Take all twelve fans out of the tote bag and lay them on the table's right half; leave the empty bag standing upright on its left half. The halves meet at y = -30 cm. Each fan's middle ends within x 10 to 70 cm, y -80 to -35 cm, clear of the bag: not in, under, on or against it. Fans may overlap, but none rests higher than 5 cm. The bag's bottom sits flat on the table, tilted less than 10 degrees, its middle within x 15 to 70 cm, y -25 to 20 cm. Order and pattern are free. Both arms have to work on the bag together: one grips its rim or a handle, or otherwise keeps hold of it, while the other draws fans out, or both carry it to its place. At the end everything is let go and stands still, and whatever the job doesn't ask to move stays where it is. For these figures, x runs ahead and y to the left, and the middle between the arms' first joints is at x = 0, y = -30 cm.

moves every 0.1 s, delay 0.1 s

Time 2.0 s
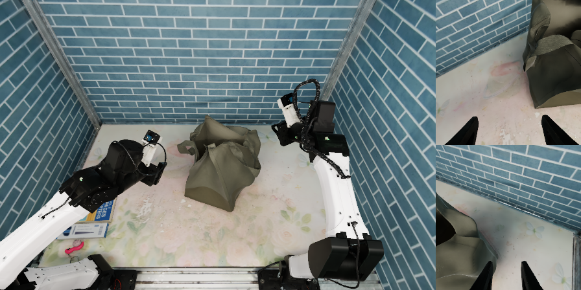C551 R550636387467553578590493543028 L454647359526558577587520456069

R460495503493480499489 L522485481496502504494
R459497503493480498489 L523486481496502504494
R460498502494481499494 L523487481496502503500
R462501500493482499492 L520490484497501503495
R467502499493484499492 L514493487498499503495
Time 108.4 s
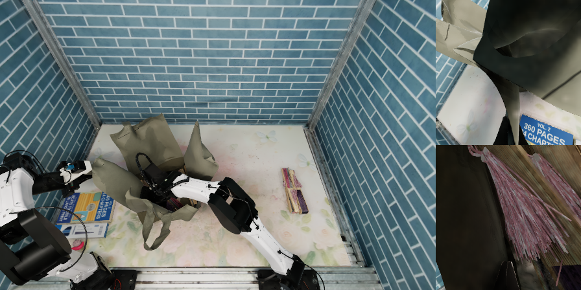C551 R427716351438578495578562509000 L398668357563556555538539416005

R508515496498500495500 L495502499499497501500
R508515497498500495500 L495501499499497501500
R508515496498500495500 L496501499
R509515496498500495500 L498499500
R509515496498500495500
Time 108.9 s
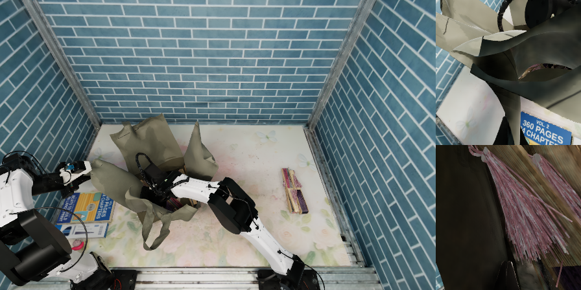C551 R427716351438578495578562509000 L396669357561557555540538417005

R509515497498500495500 L499498501
R509514496498500494500 L500498500
R509514496498500494500 L500498501
R509514496498500494500 L500498501
R509514496498500494500
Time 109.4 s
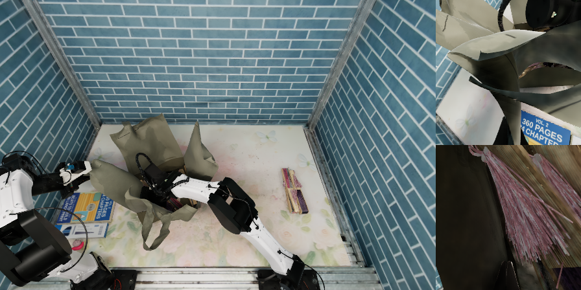C551 R427716351438578495578562509000 L396669357560558555540538417005

R509514497498500494500 L500498500
R509514496498500494500
R509514496498500494500 L500498501
R509514497498500494500 L501498501
R509514497498500494500 L501498501
R508507498498500494500
R507500499498500494500 L500498501
R508494500498500494500
R510489501499500495500 L501498500
R514487502499500496500 L502498500
R517485502 L502498500
R518482502 L502498500
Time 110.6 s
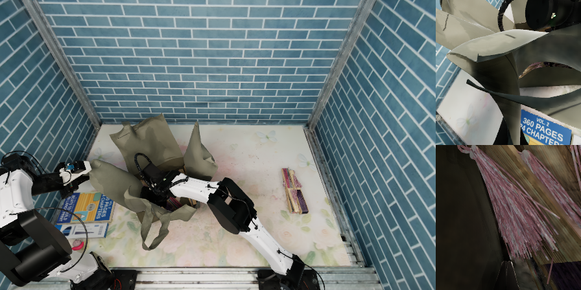C551 R428717351441581494580559508000 L396670357560558556540538417005

R517480502 L502498500
R516474502 L502498500
R517471503 L501498500
R520469503
R520468504
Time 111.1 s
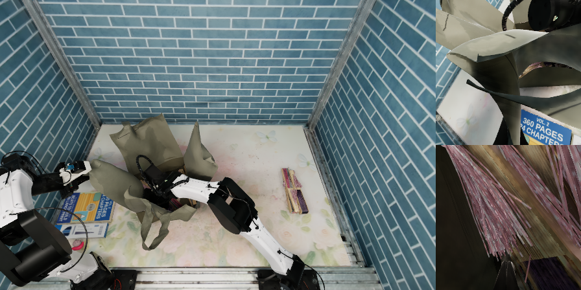C551 R430719350443582493582557507000 L396670357560558556540538417005

R519468504 L502498500
R515468505
R513469505
R511469505
R511469505
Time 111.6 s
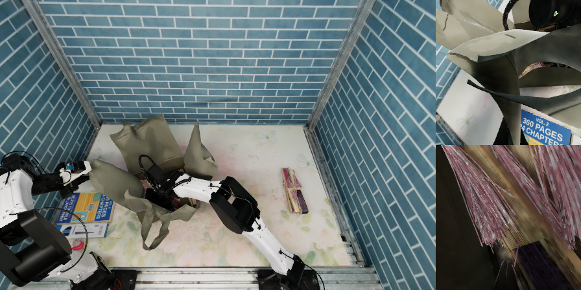C551 R433719350443582493582557507000 L396670357560558555540538417005

R511469505
R510471505
R505475502501500503500
R499483498501499503500
R497493495
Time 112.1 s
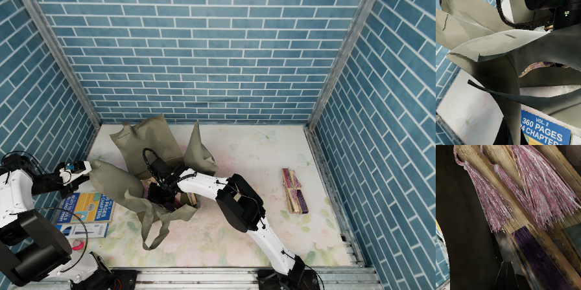C551 R437712353443582495582557507000 L396670357560558555540538417005

R497500495
R497502496
R497501497
R497501498
R498501499
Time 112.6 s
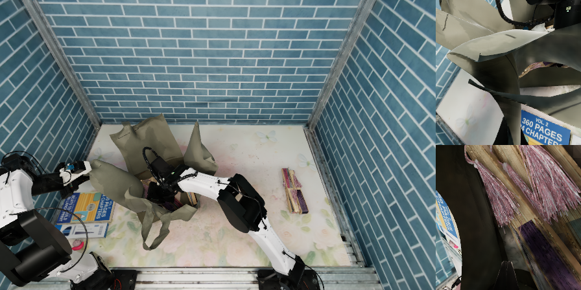C551 R436711352442581494581558507000 L396669357560558555540538417005

R499502500
R499501501
R499501501
R499501501
R499501501
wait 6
R499504500500502500500
R499507500500504500500
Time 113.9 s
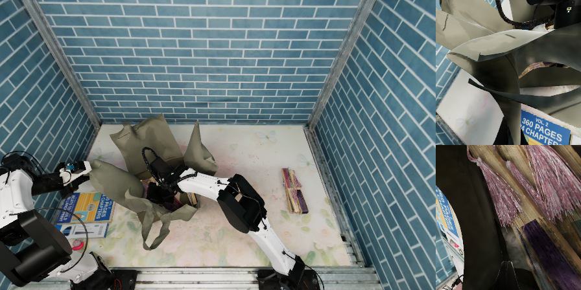C551 R436711352442581494581559508000 L396669357560558555540538417005

R499510500500506499500
R499510500500508499500
R496509503501509499500
R495510504501509500500
R493510505501507500500
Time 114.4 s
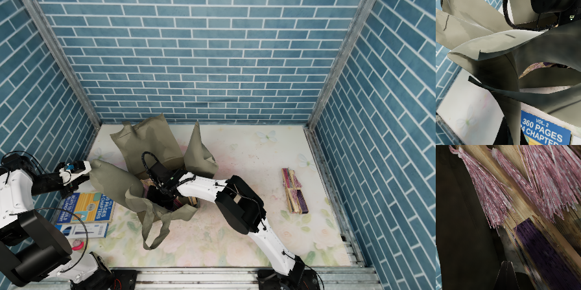C551 R435714350442581496581558503000 L396669357560558556540538417005

R492513505501505500500
R495513505500504499500
R495515504500503498500
R495515504500503498500
R493512505
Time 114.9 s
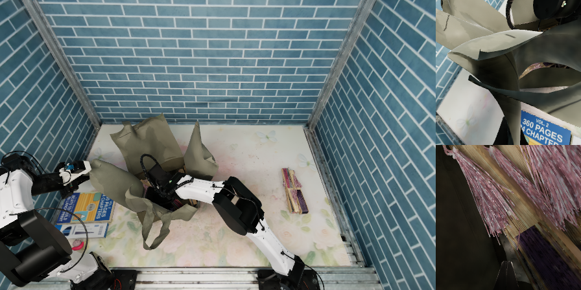C551 R433716350441581498581559501000 L396669357560557556540538417005

R492510505
R491509506
R492509506
R494507506
R496506505
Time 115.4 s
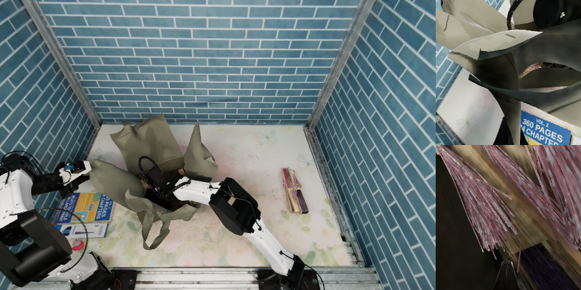C551 R431719350441581498581559500000 L396669357560557556540538417005

R497506505
R497506505
R498506505
R499506504
R501505502
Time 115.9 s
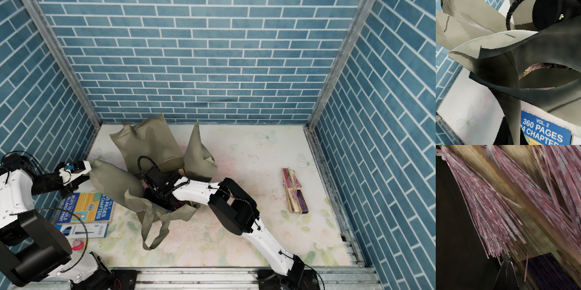C551 R430719351441581499581559500000 L396669357560557556540538417005

R502505502
R502505501
R502504501
R502504501
R503504501
R503504500
R503504500
R503504500
R503504500
R503504500
R502504500
R502504500
R506504504501501499500
R510503507502502499500
R511503510504502498500
R513503512505502498500
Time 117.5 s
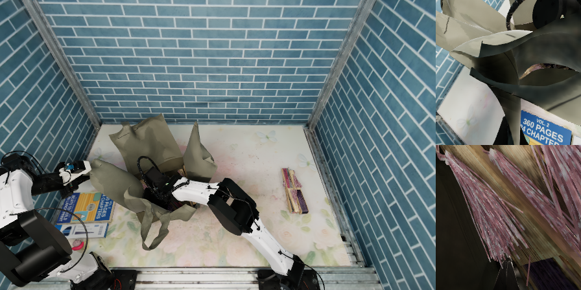C551 R429719351440580501580560500000 L396669357560557556540538417005

R513503516506503497500
R514503519508503496500
R514503523509504495500
R515504524509505495500
R515504525509505495500
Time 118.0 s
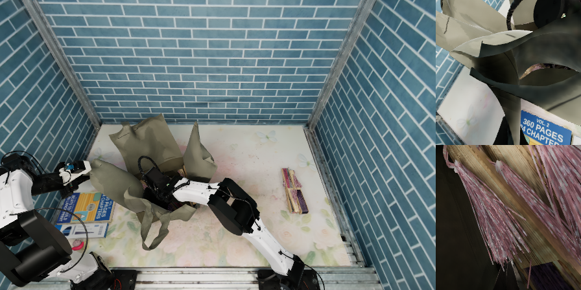C551 R429719353439579504579561503000 L396669357560557556540538417005

R516504526509505494500
R515504521507504495500
R514504517504503495500
R514504514503503496500
R514504514502503496500
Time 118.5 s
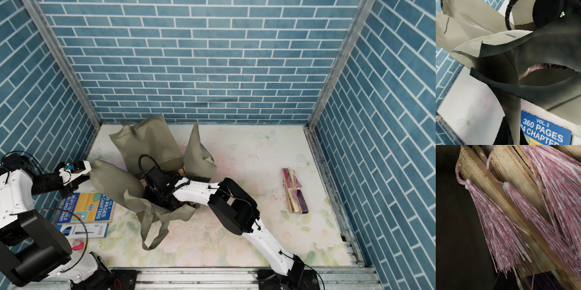C551 R429719356440580511580559505000 L396669357560557556540538417005

R511497510502503496500
R507490507502502496500
R508482506503500492500
R509474504503498489500
R508466501504494488514
R508461497504490487506
